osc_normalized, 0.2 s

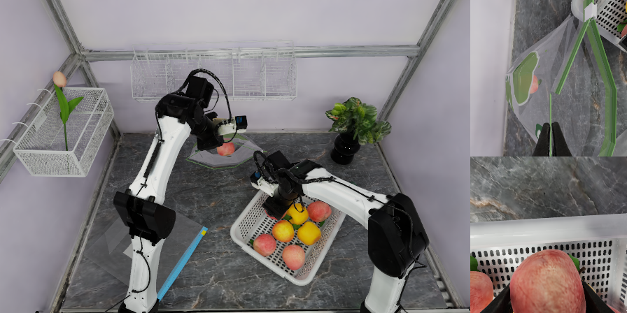R 330 -75 87, 19 13 -97, 76 -65 6, 65. L 459 103 267, 37 -37 -85, -93 -10 -36, 1. Camera -113 62 872, 64 -1 -77, -1 -100 0

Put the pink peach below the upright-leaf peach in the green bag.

[0.007, 0.104, 0.233, 0.002, -0.213, 0.121, -0.21, 0.000, 0.000, 0.000, 0.000, 0.000, 0.000, 1.00]
